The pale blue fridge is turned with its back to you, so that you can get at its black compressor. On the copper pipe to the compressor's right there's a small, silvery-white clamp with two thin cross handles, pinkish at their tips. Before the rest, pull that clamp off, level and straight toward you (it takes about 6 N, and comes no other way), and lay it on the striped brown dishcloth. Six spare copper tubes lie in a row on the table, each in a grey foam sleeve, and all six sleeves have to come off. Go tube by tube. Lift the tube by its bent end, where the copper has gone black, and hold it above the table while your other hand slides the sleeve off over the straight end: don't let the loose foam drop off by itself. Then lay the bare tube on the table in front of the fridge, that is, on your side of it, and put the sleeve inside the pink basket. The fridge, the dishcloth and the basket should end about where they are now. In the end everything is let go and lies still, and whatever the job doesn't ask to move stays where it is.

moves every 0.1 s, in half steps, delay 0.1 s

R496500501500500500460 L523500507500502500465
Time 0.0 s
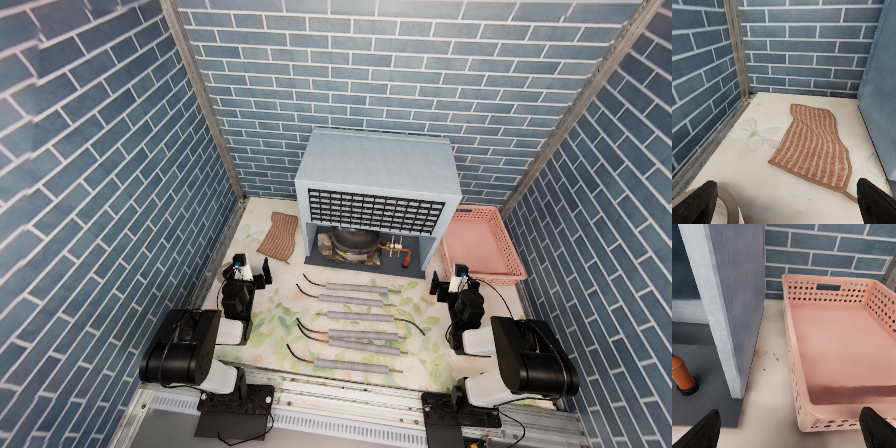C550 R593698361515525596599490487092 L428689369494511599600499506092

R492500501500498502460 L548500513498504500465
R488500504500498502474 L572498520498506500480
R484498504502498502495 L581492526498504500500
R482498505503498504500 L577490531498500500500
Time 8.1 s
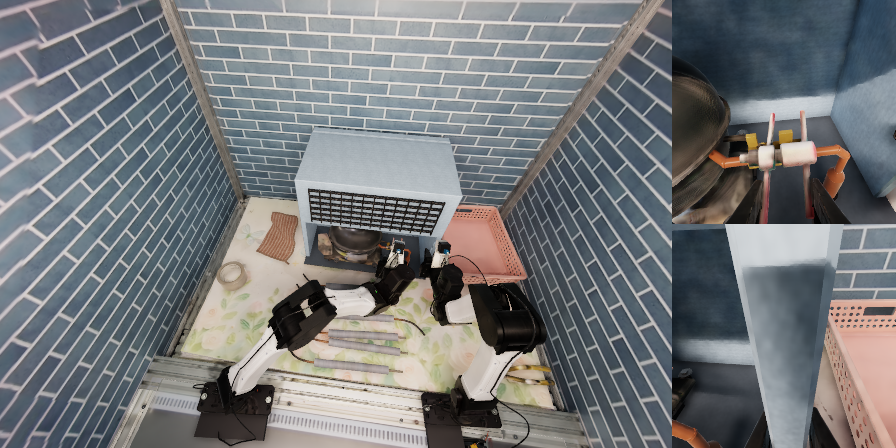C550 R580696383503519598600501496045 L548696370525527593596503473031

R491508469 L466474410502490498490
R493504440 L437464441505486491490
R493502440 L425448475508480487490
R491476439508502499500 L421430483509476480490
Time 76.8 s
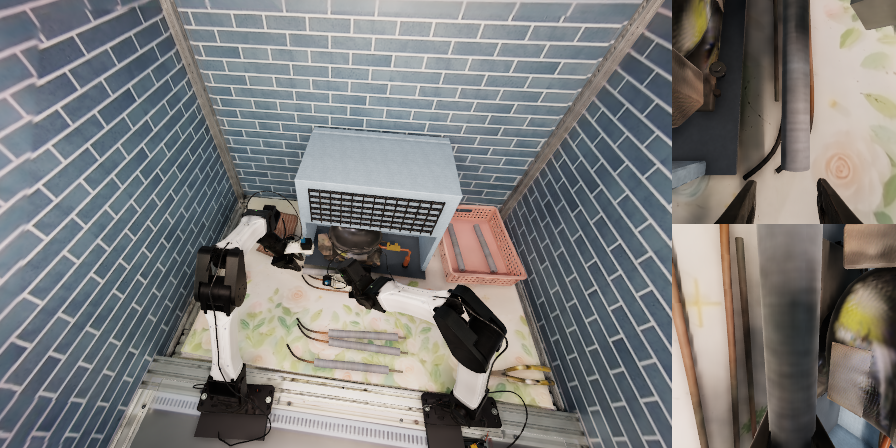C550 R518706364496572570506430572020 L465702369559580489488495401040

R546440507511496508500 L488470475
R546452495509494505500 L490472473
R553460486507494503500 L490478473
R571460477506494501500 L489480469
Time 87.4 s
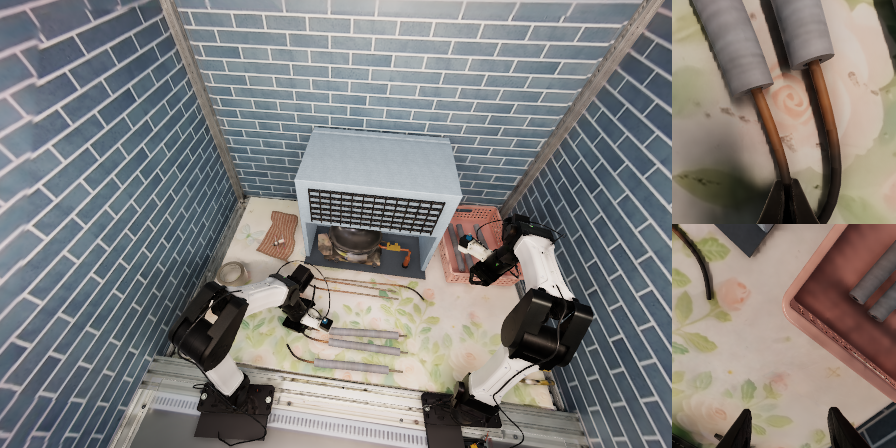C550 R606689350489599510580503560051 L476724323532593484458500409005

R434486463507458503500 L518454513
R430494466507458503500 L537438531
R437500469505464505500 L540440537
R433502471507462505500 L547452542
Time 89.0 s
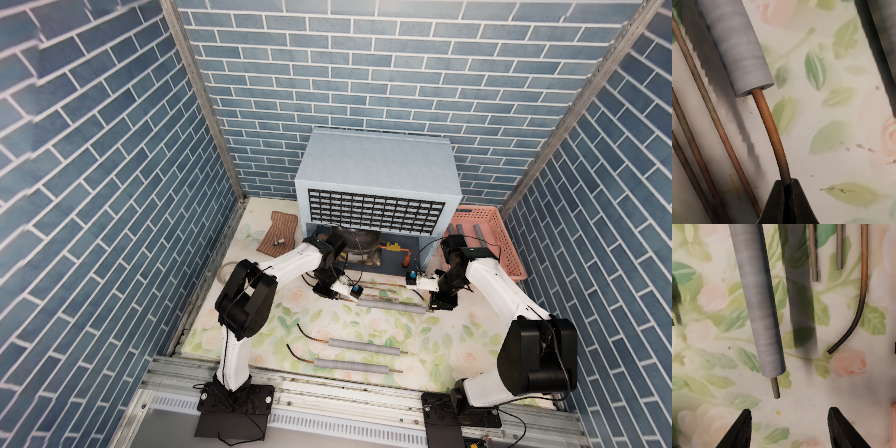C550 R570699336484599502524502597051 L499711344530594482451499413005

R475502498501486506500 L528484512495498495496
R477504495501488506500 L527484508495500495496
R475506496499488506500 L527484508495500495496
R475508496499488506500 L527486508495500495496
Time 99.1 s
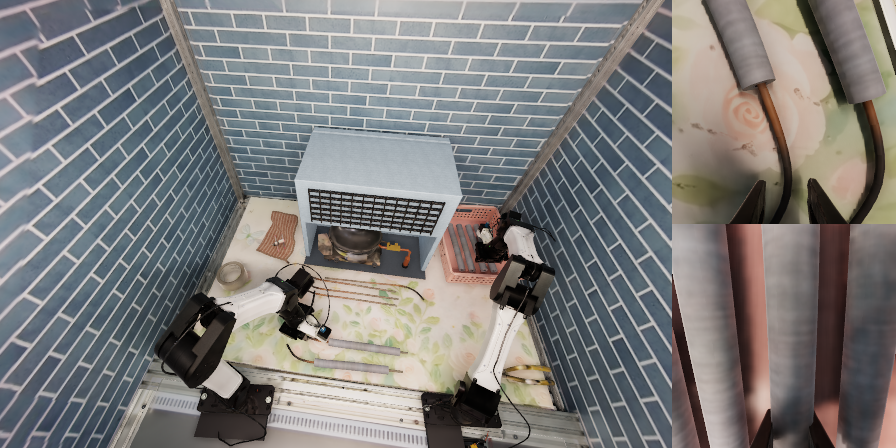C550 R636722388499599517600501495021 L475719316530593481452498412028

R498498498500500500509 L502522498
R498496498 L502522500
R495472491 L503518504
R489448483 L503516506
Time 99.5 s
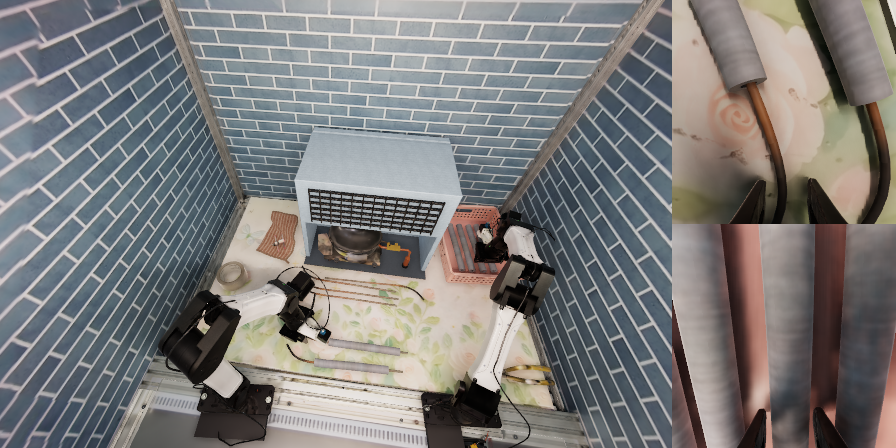C550 R637722387500599516600501495031 L474723315530593480452497412028

R484422472 L503512506
R479396465 L503508504
R474374461 L503510504
R480392473506500499500 L502510502
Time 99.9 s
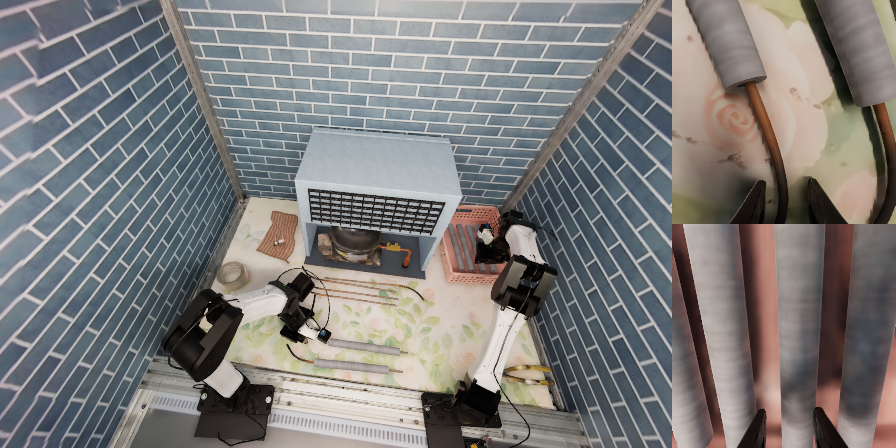C550 R635717384499599514600502495031 L475724315530593480452497412028

R473404466504488499500 L500512502
R465418455502476500500 L500512500
R460422451500470500500 L498514500
R452414447504464501500 L498514498500500502472
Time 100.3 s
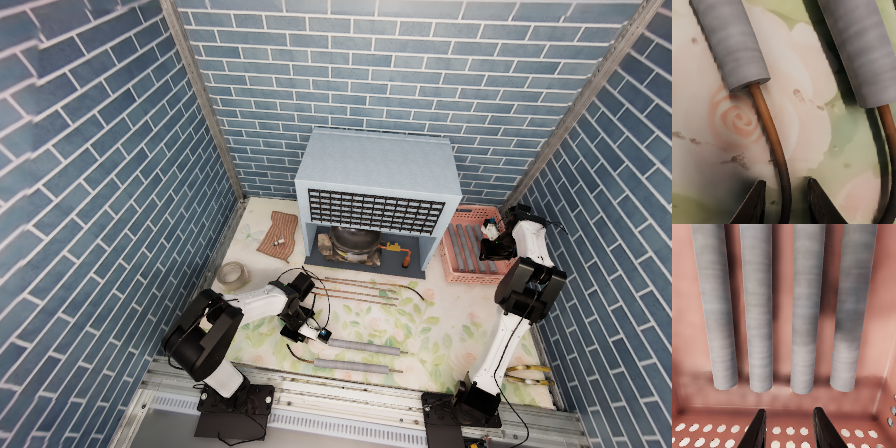C550 R632706379499599514600501500031 L475724315531593481452498412028

R445410445506460501500 L498514498500500502472
R445424443505460503500 L493512493496500503489
R439432442505458503500 L491512491497500505500
R434442439507456503500 L491512491497500505500
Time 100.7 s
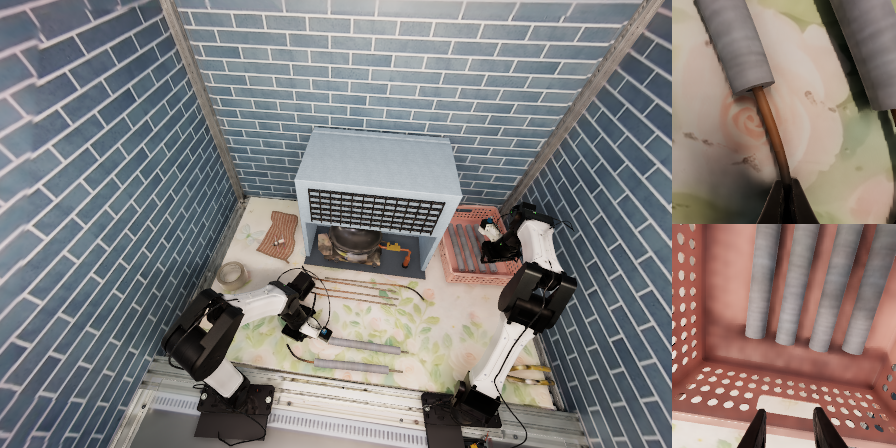C550 R626696371497599514598501519031 L476724316532593483452500412005

R436452439505460503500 L491512491497500505500
R432450439507458503520 L491512491497500505496
R431450442508458503520 L491514491497500505496
R435458443507460503512 L491512491497500505496
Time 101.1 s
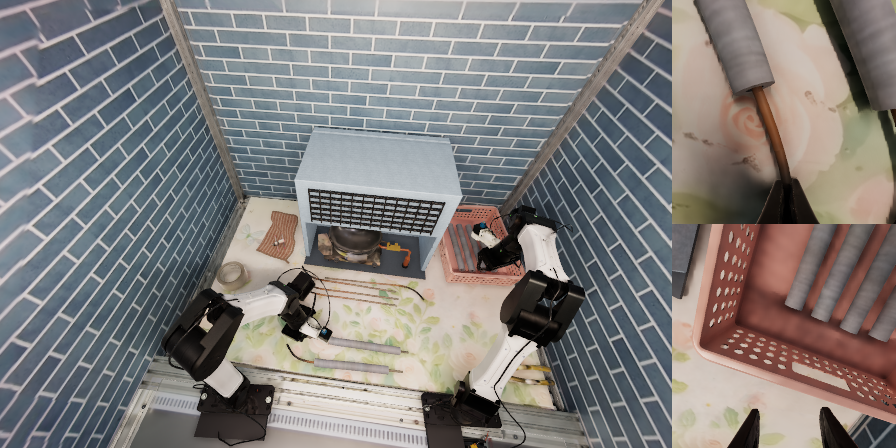C550 R617692361493599512593502537050 L476724316532593483452500412005

R429462442507458503500 L490510489497500505496
R426466440507458503500 L491506491497500505496
R429472442505460505500 L491504491497500505496
R427476442507460505500 L493492491497500505496
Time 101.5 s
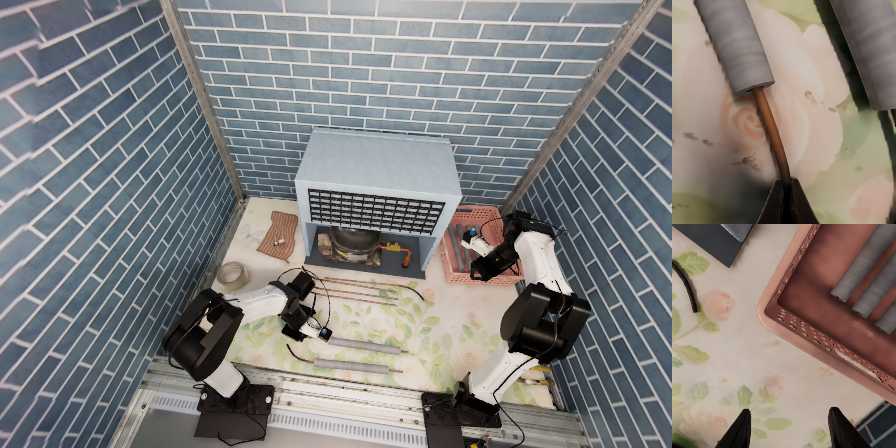C550 R608689353491599511584502554051 L476724316532593483452500412005

R423482443507458505500 L493482493497500505496
R425490444505462505500 L493476493497500505496
R422492451507460505500 L503458506
R420496453507460505500 L515444518
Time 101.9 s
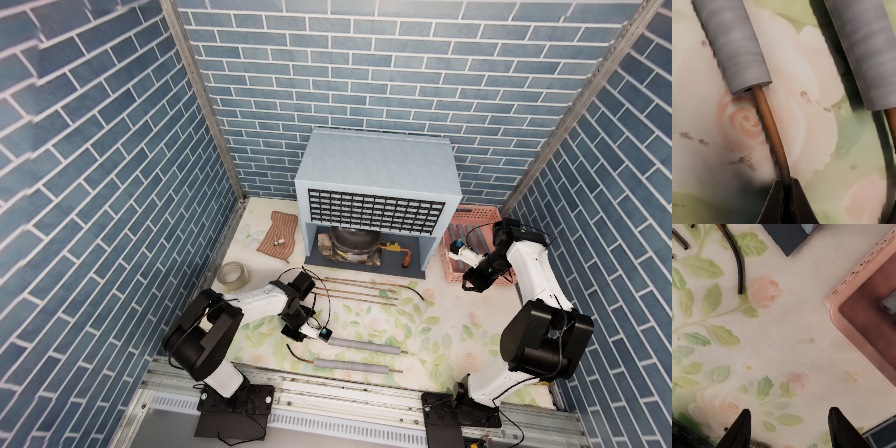C550 R597688345488599509573502569051 L475723316531593481453497412005

R427498454507464505500 L520438525
R423502457507462505500 L531444534
R423506457507462505500 L534456535
R425508460507464505500 L533466533496500499496
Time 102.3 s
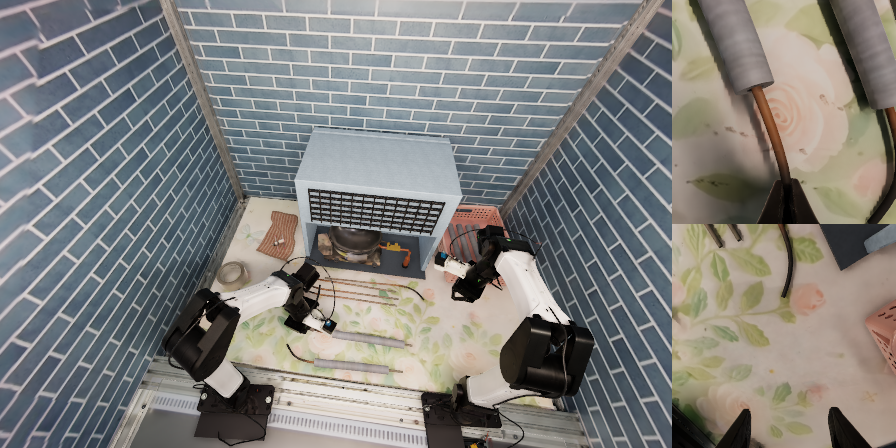C550 R586691338487599506558503582051 L480715321530594483452499412005

R424510463505464505500 L536472537
R422512467507464505500 L538472539495500497496
R429514468507466505500 L540472539
R429516472505468505500 L542472538497502494496
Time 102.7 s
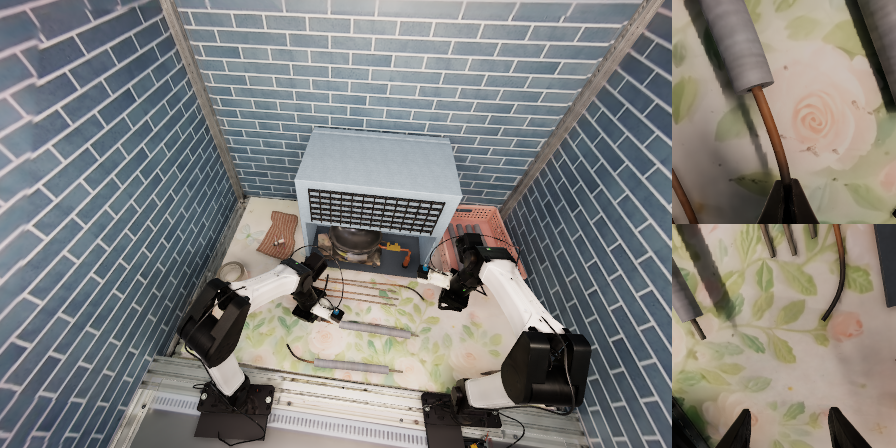C550 R574694333486599503541503591051 L485713328530594482452498412005

R434514479505470507500 L539474533497502494496
R437514485505472507500 L537474531497502494496
R445512486505476507500 L532476526497502492496
R454510489505482505500 L529478520497500492496
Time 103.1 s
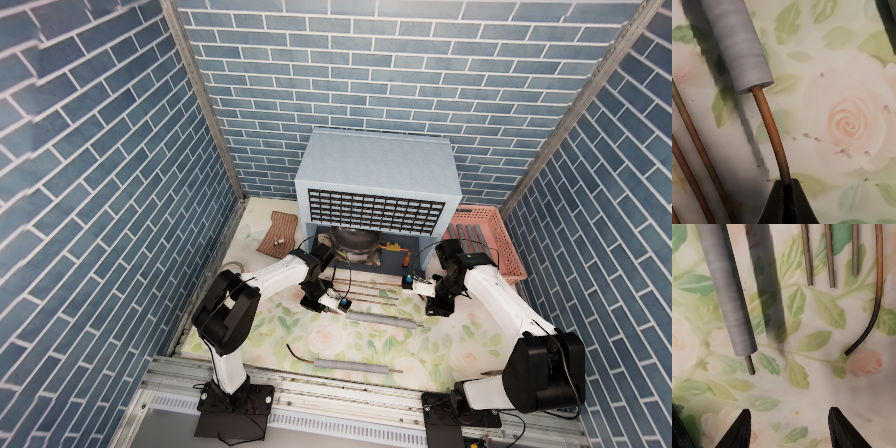C550 R566697331485599502527502596051 L490711334530594482452499413005

R462508491503484506500 L527480516495500493496
R469508493501488506500 L524480515495500493496
R475508492499490506500 L524482513495502493496
R476510491499490506500 L522482511497502492496
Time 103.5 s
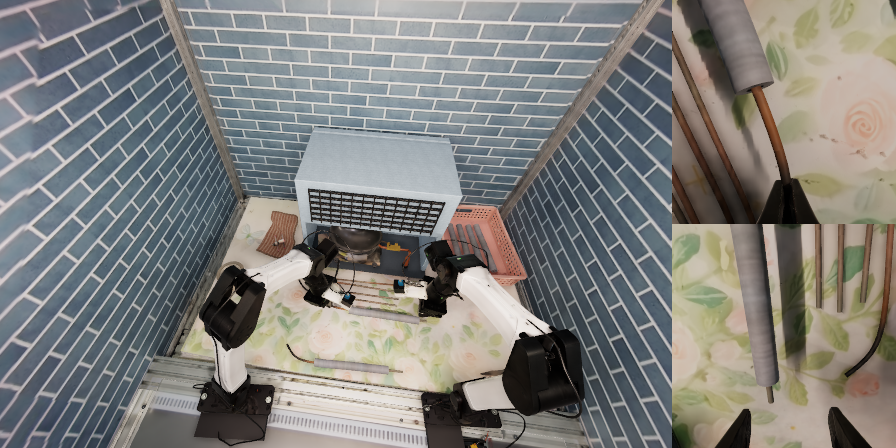C550 R561698331485599503520501598051 L492711337530594482452498413005

R476510489499490506500 L522482509497502492496
R476510487499490506500 L522482511497502492496
R478510487497490505500 L522482509497502492496
R484508486497494505500 L519482505497502492496
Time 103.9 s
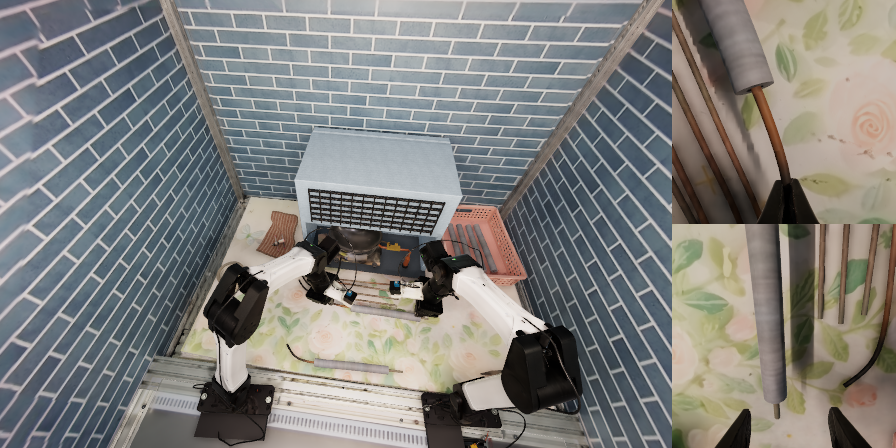C550 R558699331484599503516500599051 L493710339530594482452498413005

R488504488497496505500 L516484502497502492496
R492502489497496505500 L514484500497502492496
R492500487497498505500 L514484500497502492496
R492500487497498505500 L514486500497502492496
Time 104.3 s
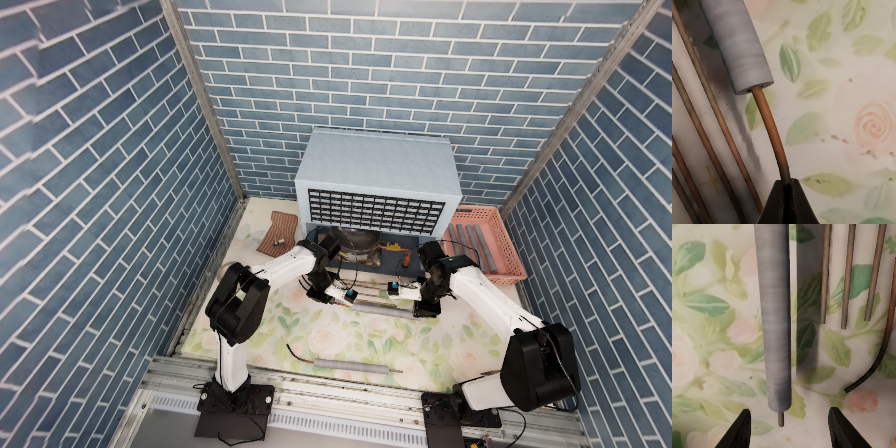C550 R558700331484599502515501599051 L494710339530594481452498413005

R492500489499498506500 L514486500497502492496
R494500489 L512488500499502492496
R497498490 L508492499
R497496494 L504496497
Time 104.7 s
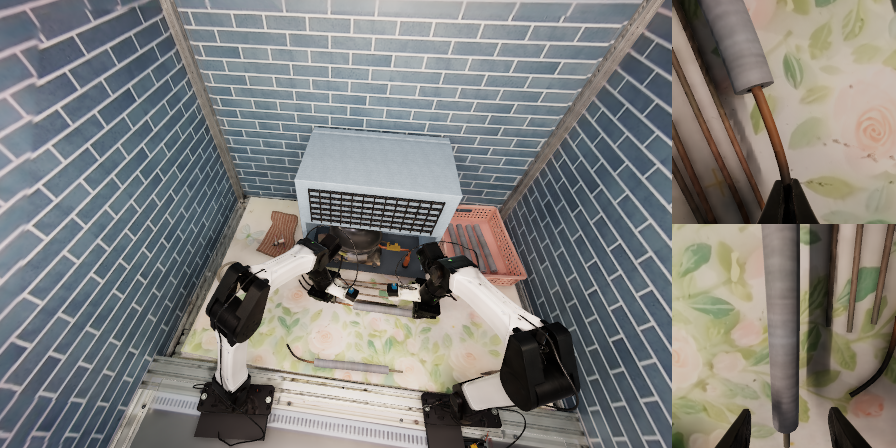C550 R557701330483599500514503599051 L495709339532592480451498413005

R498492498
R500494500
hold
hold
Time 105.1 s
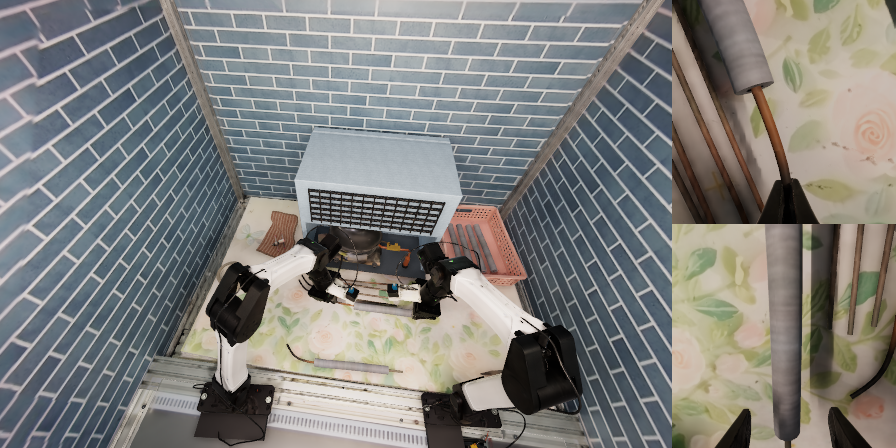C550 R557700330482598501514502599051 L496709339533592480451498413005

hold
R496530499
R490560499498502502500
R488568500
R485554508
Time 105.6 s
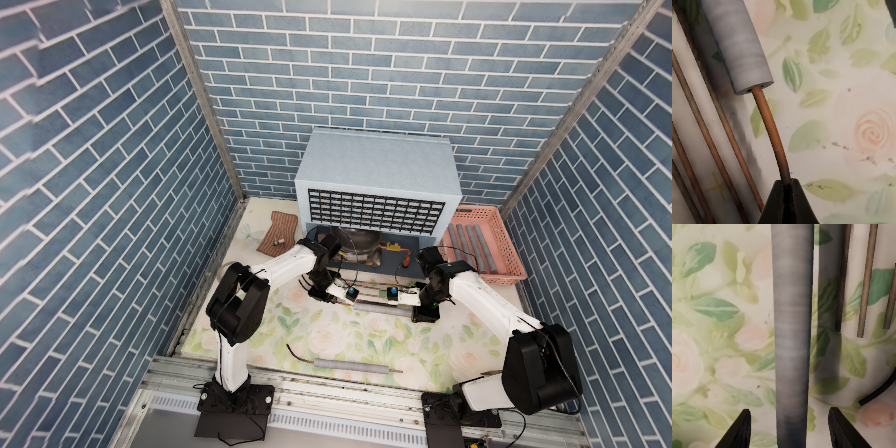C550 R557705328482598500513503599051 L495709339533592480451498413005

R484540516505504503500
R488524514505504503462
R491516509500504502462
R493510507498504500478
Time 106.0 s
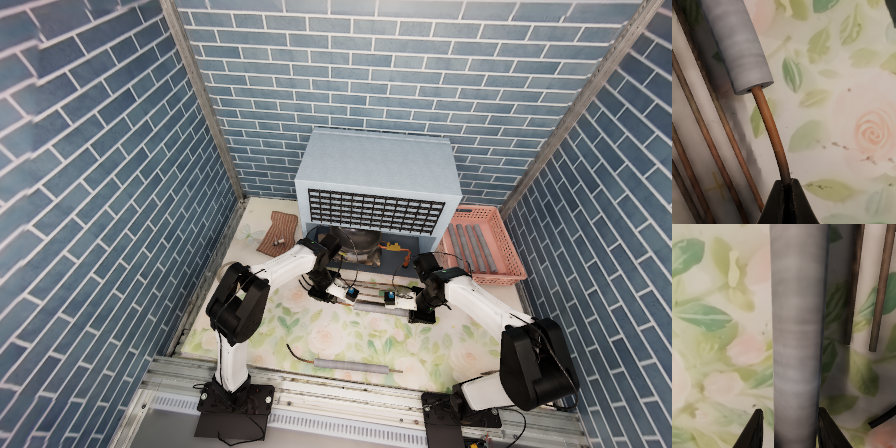C550 R555710329480598502513501599020 L495709339533592480451498413005

R495510505498504500494
R497510505498504500494
R497508505498506500494
R522508499498504500504 L484498504
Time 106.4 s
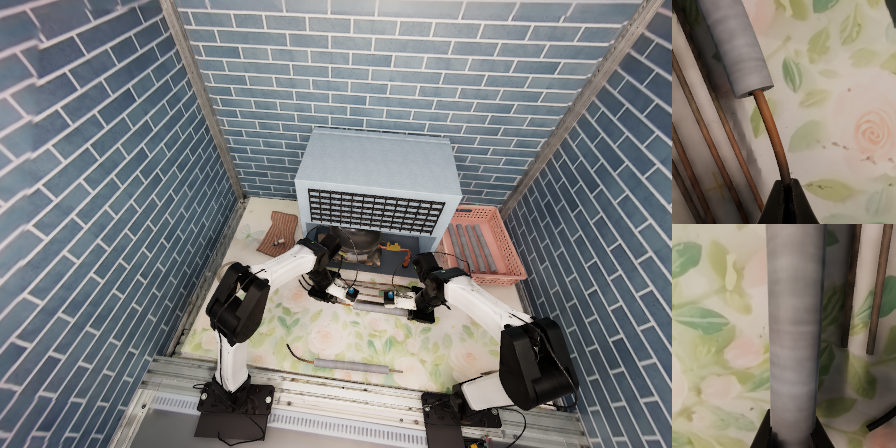C550 R555710329480598502513501599019 L495709339533592480451498413005

R548506495 L469498507
R575506489 L453498507
R595502486 L438496507
R599496483 L432492508
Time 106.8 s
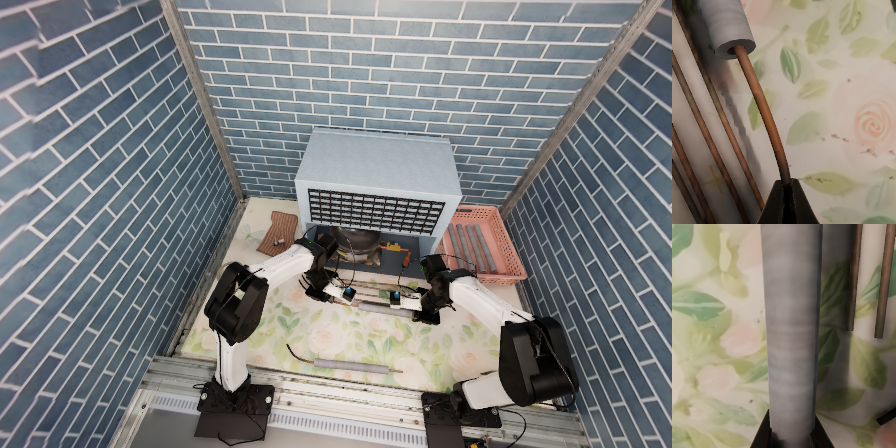C550 R561712328478598500516503599019 L492709340533592480451499413005

R573492487503496495500 L448492502
R571494486501494496500 L447494498
R576496481501494496500 L442496492494500503496
R594496478499494496500 L432498494494500503496
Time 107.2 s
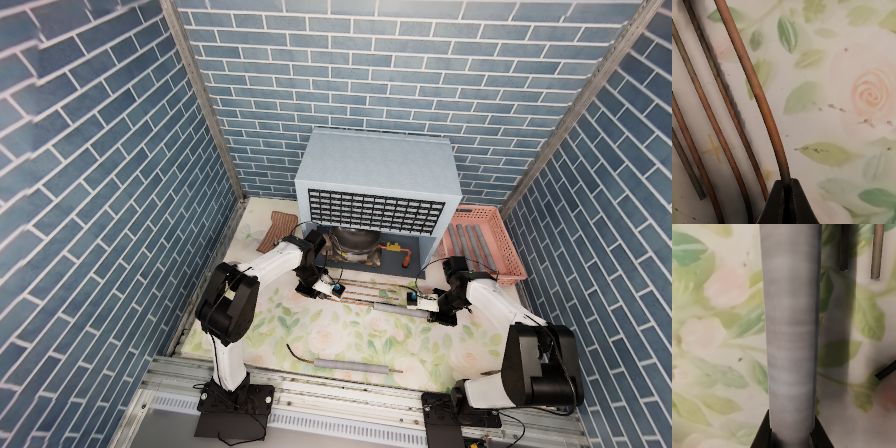C550 R574712328478598502518502598019 L484708343534592482451501413005

R572496479501492496500 L444498490494502503496
R572496479499492496500 L442498490492502503496
R576496479499490496500 L440498491492502503496
R592496476497492496500 L432498492494500503496
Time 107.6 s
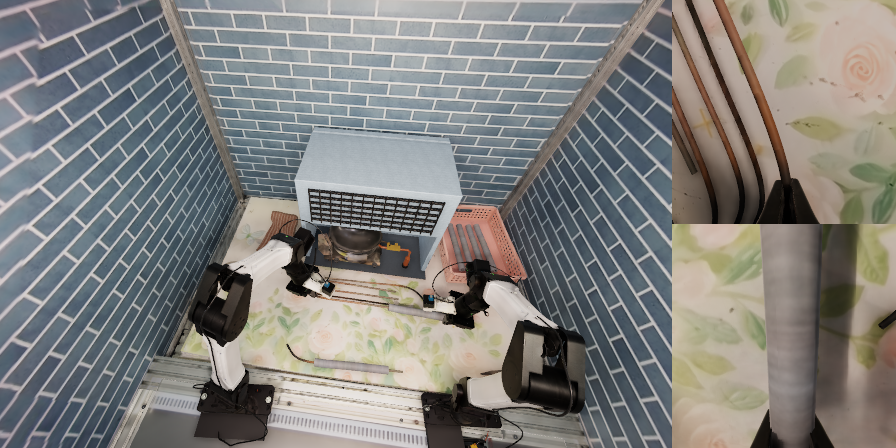C550 R585712326478598503518501598019 L478708344534592482451501413005

R570496482497490496500 L446498490494500503496
R568494484499488496500 L464498487
R574494481499486496500 L482498487
R566494482498490498500 L488500486
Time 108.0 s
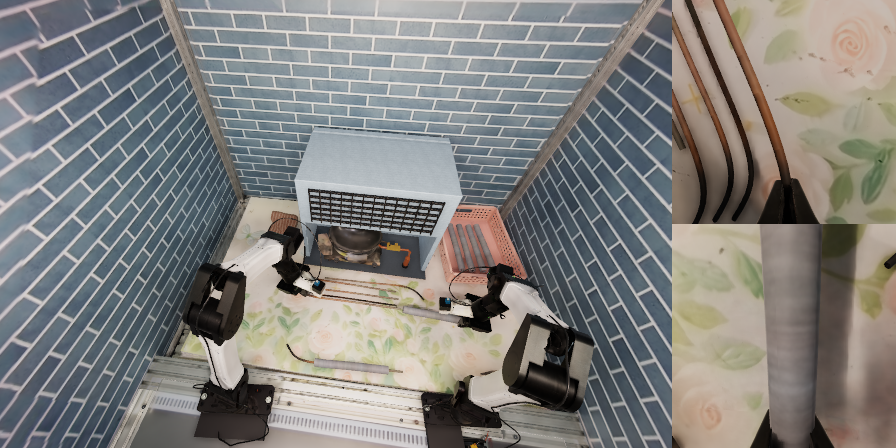C550 R596713324478598504519500598019 L471708345534592482451501413005

R542494486495488497500 L488500486
R514494488496488499500 L488500488
R524478496496496499500 L491522507496498501496
R544464508496506499500 L495546531
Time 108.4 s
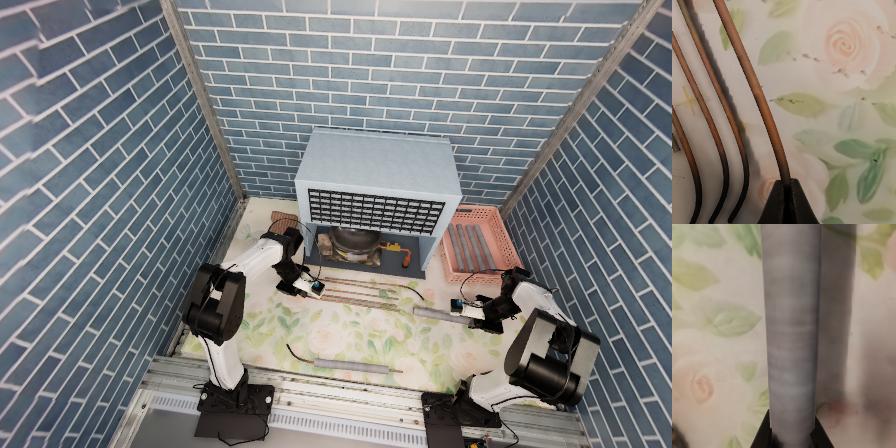C550 R603713324479598505518499598019 L471708344534592480451500413005

R542464510496508499500 L499548533498498498496
R542462512494518499500 L503574536
R534462511490526501500 L508584537499498496496
R527470506490526501500 L509570533
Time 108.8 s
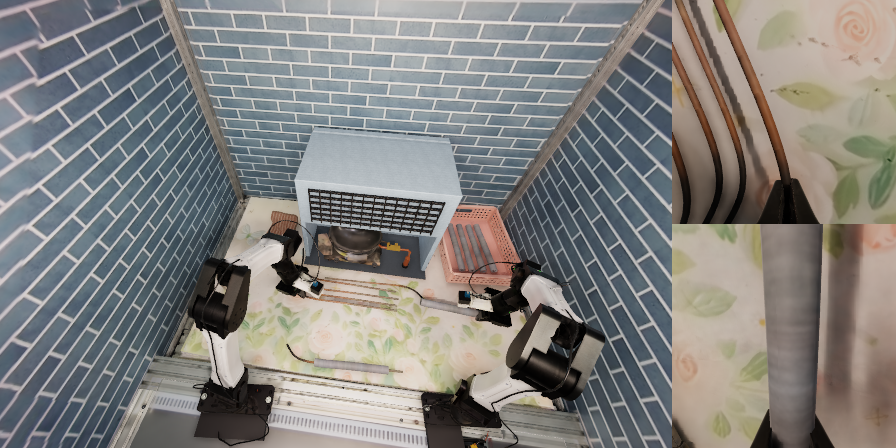C550 R610707329480598507525498597019 L470715347534592479451498413005

R532466513492532501500 L507560521
R533462515490538501500 L506546513
R541456530490546501500 L507538509
R544454538492550501500 L505538505
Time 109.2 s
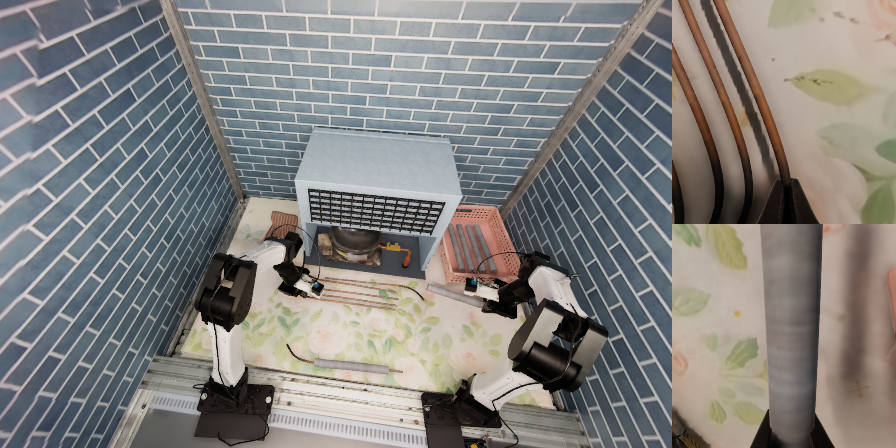C550 R615702335482598511540497592020 L470721349534592481452500412005

R540458537490552503500 L505534503
R536460537490554503500 L504528501
R530464542490554503500 L504522501495500497515
R525466549490554503500 L504520499495500497515
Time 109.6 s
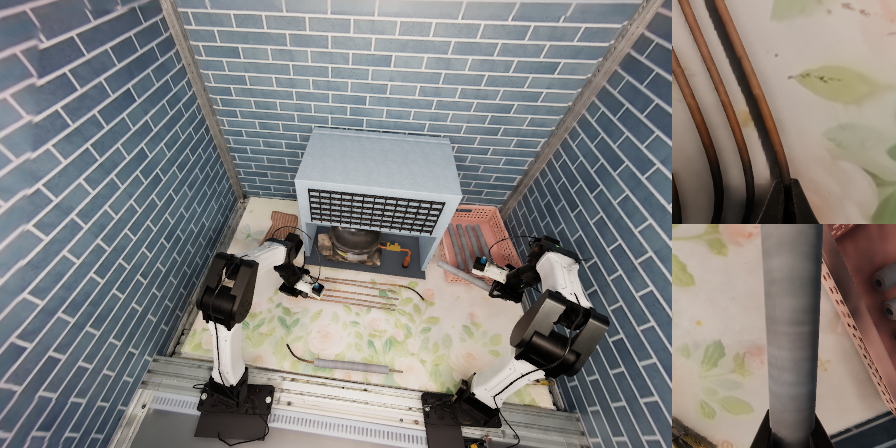C550 R621695345484598515561498579020 L470722350535592482452501412007

R518474554490554503500 L504518499495500497512
R511480559490552501500 L502518500
R505488560490552501500 L494498499
R503492562492554501500 L485476496
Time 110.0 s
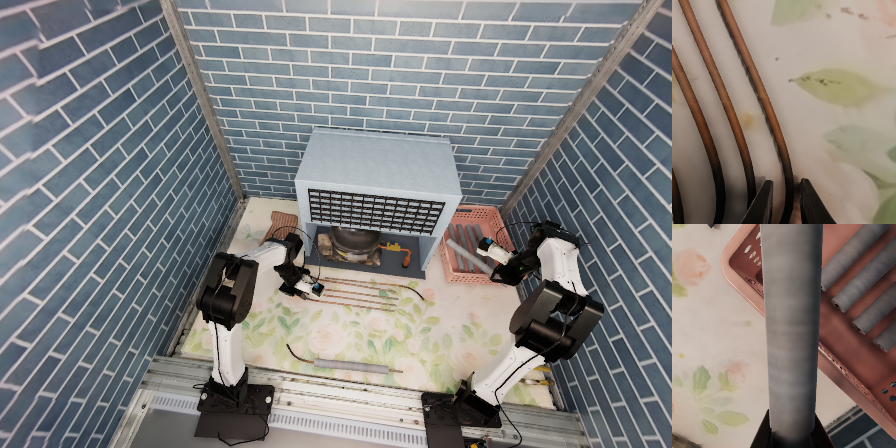C550 R624692356487598517578500562020 L471722349536592481451501413019

R504496556492550499500 L484460474
R503498550494548499500 L489442453498498500500
R504498542494542499500 L496440444
R504500542495540497500 L501456425498498502500
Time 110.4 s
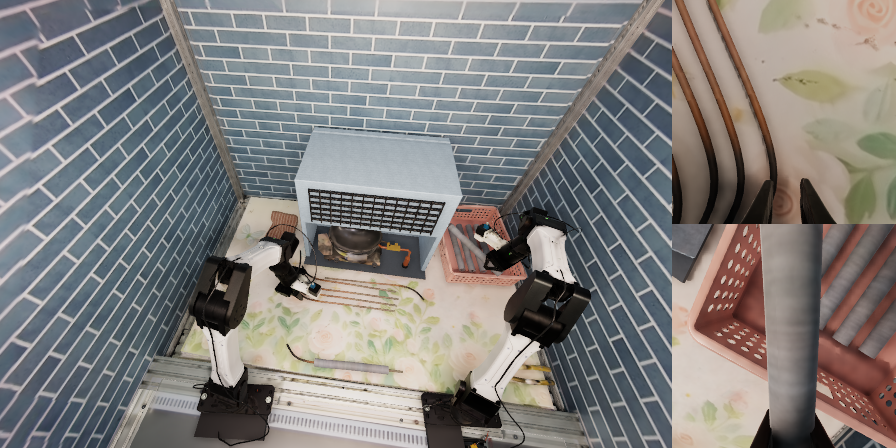C550 R622692366489598517590503544020 L468714345536592482452502412019

R504502544495538497500 L506476414495496505500
R504502544495536497500 L511490409493496505500
R504508544495536497500 L509492414495494505510
R504514544495538497500 L508492418497492505510
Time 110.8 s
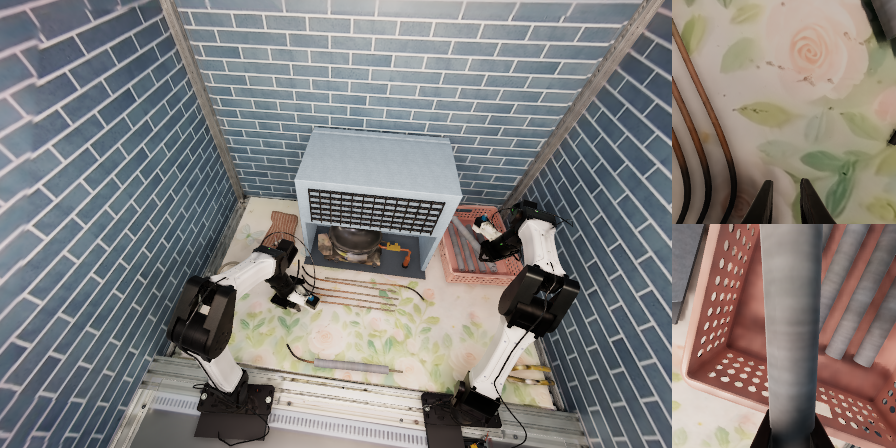C550 R622693374492598518596503529020 L469709331535592481451501413023

R504518540495536497500 L507496424497492507505
R506526538495538495500 L505502424499492506500
R508530537497538494500 L501510425499490506500
R511532537499536494500 L497514426499490506500
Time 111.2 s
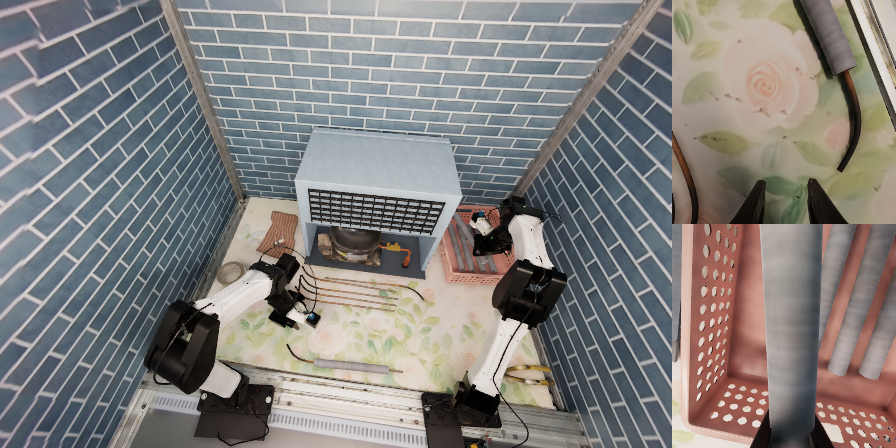C550 R620698379494599516599504512020 L469708316534592480451499413028

R516542540501532494500 L500522433501490506500
R518546540503526492500 L502530443503490506500
R518546538503520492500 L501534451503490508500
R517536532505514491500 L501528467503490506500
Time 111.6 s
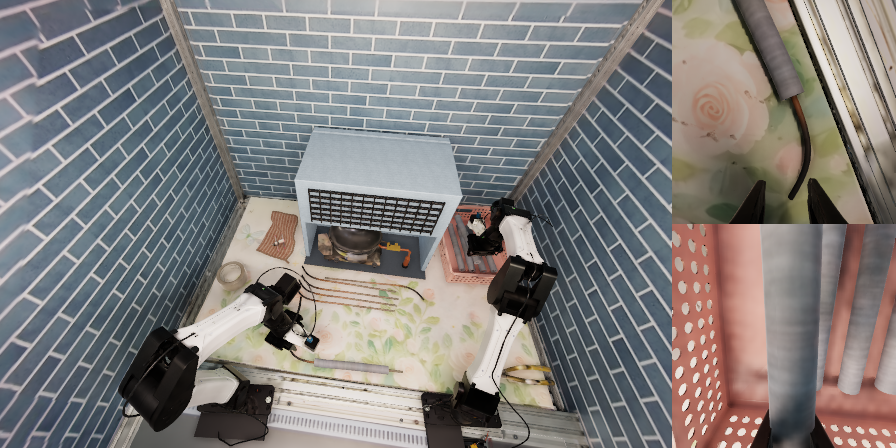C550 R620706384496599515600504499020 L468711303532592479452497413028

R516534524503510492500 L504526489505490503500
R517532518503506493500 L506528501505490503500
R516536514501504494500 L505528507505492503500
R513538508499502494500 L507524509505494503500
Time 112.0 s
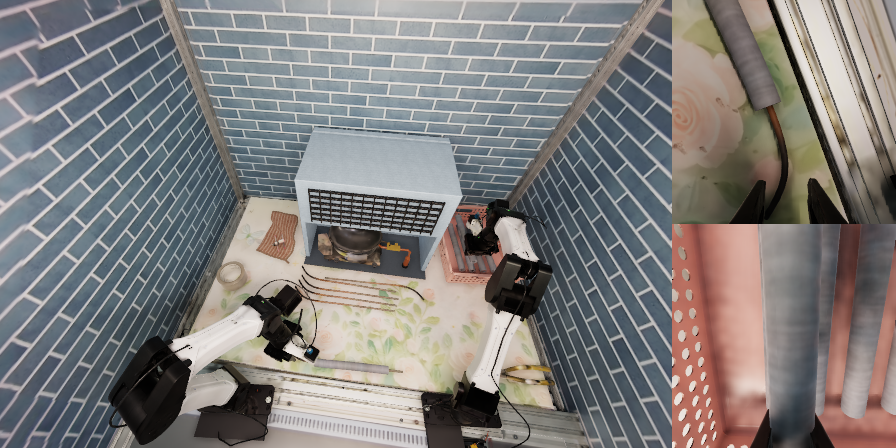C550 R620709387497599517600503496020 L468714300532593480454497412028

R513534508 L505522509505496503500
R513530506499500494500 L505522507
R513528508499500494500 L503524506
R511528506499500494500 L503526504
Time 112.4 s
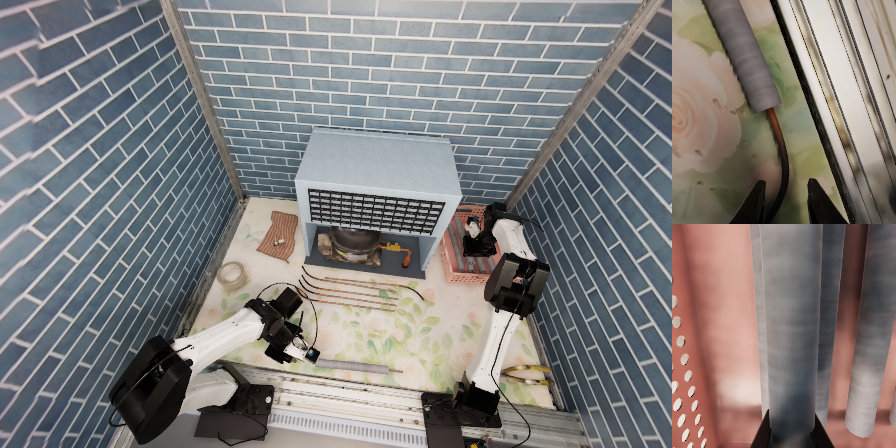C550 R621713388497599517600503496020 L468716299532593481454498411028

R511526504 L503524504
R510522502 L505518505
R510514502 L505514507
R510512501 L503512508
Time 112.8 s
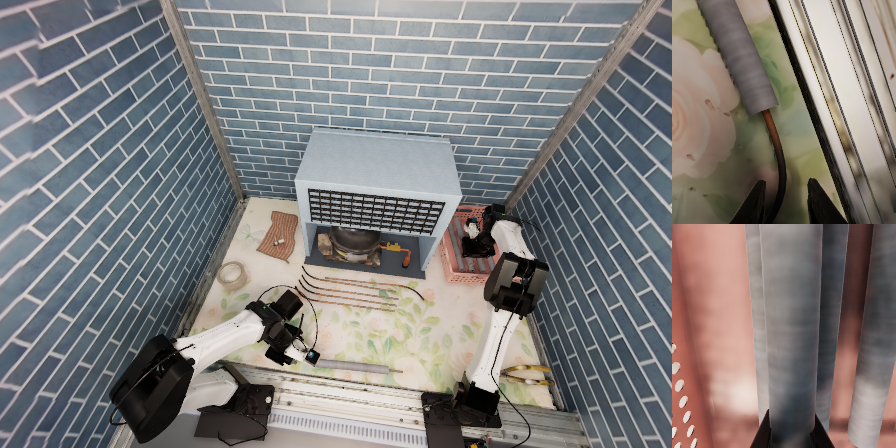C550 R621715388498598517600503496020 L468718299532593482454498411028

R508512501 L503512508
R510512499 L501512506
R508512499 L501510506
R506508499 L501506504
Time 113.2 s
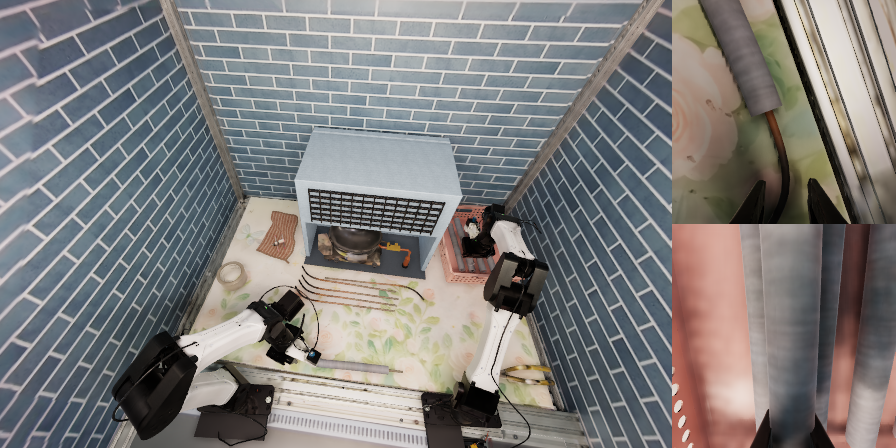C550 R622716388499599517600502495020 L468719299531593482455498411028

R504504499
hold
hold
hold
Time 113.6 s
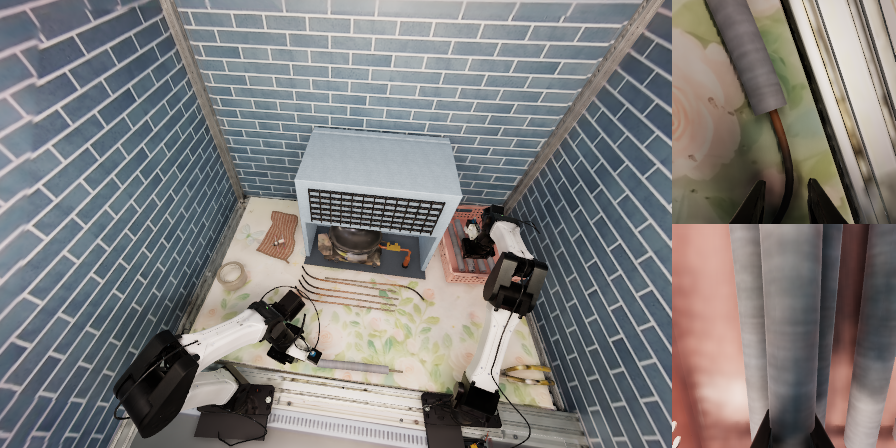C550 R622717388500599516600501495020 L469719300531594483455498410028

hold
R498498500500500500514 L500508498
R498500500500500500512 L501516496
R500496500500500500509 L501520496
R500494500 L504520499
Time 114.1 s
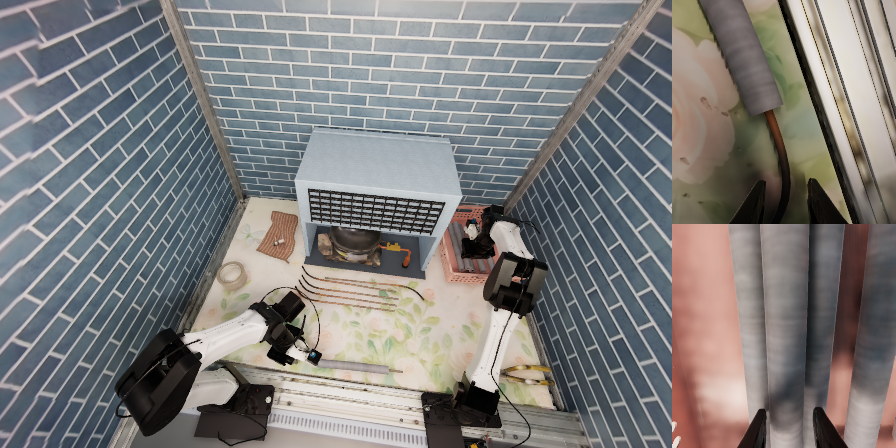C550 R622717388500599516600501495031 L468722299530594482455497411028

R497474494 L505516505
R496452488 L505514505
R492428475 L505510505
R489404463 L505506505
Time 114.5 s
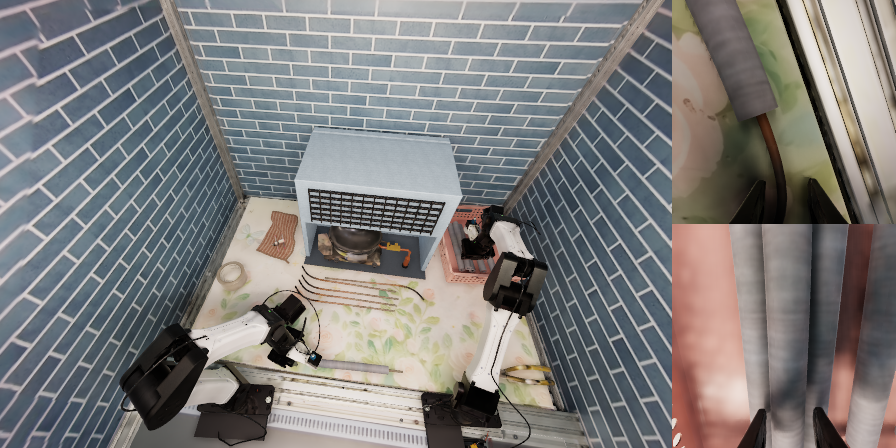C550 R621717386499599513600502495031 L468724299530594482455497411028

R489390463508500499500 L503506504
R483384452508490497500 L503508504
R481394440506480499500 L502508502
R482424446502478500500 L500508500
